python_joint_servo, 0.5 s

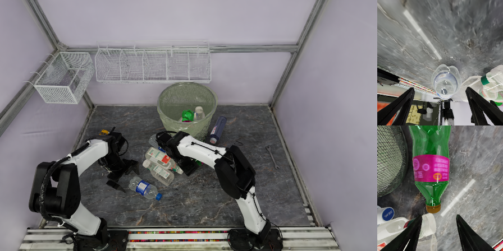R joints 47 121 96 -69 14 99, 290 -42 61, 13 -21 -97, -78 -62 3, 64. L joints -7 93 60 -68 19 -66, 219 217 69, -23 -31 -92, 86 -50 -5, 89. Camera -121 -40 885, 62 0 -78, -1 -100 0
right.servo_j([0.827, 2.109, 1.684, -1.212, 0.244, 1.723])
right.gripper.move(0.064)
left.servo_j([-0.126, 1.631, 1.042, -1.180, 0.333, -1.155])
left.gripper.move(0.089)

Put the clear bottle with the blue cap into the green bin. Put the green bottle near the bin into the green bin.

right.servo_j([0.810, 1.969, 1.358, -0.786, 0.258, 1.685])
right.gripper.move(0.063)
left.servo_j([-0.203, 1.641, 0.904, -0.950, 0.348, -1.263])
left.gripper.move(0.090)
